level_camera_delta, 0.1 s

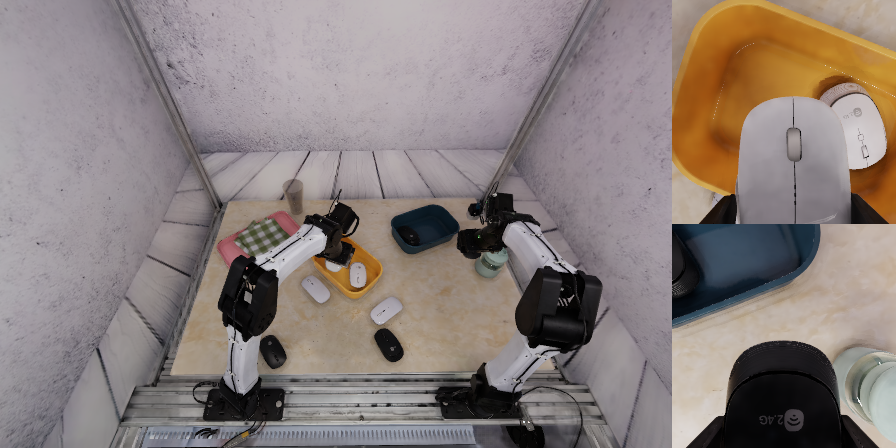R 429 740 541, 1 91 41, 100 -2 2, 61. L -3 762 514, 11 94 32, 92 3 -39, 61. Camera 885, 0 76 65, 100 1 0

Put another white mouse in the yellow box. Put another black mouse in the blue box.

R493507546503498499494 L506510519498509498495
